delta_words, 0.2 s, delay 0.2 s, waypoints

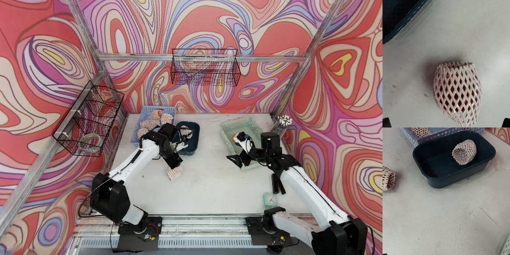R 207 664 401, -68 53 50, 60 2 80, 90. L -94 732 393, 18 97 17, 62 3 -79, 87. Camera 882, 0 77 64, 100 0 0

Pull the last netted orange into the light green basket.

R right 0 tipaway 0 open 1 L left 11 down 9 near 22 tipnear 5 tipleft 3 open 1
